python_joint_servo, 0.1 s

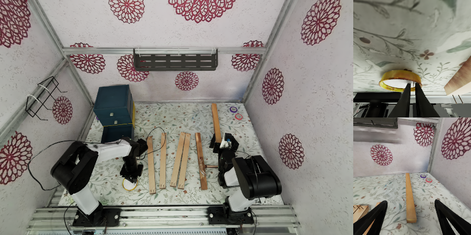R joints 5 92 8 79 16 1, 350 -316 143, 98 -18 -7, -18 -98 1, 93. L joints -33 102 55 -61 10 -29, 161 163 25, -34 2 -94, -5 -100 0, 8. Camera -111 -55 872, 64 -1 -77, -1 -100 0
right.servo_j([0.091, 1.601, 0.131, 1.382, 0.279, 0.026])
right.gripper.move(0.093)
left.servo_j([-0.576, 1.778, 0.963, -1.072, 0.172, -0.506])
left.gripper.move(0.008)

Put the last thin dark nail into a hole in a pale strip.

right.gripper.move(0.094)
left.servo_j([-0.576, 1.784, 0.948, -1.052, 0.174, -0.512])
left.gripper.move(0.007)
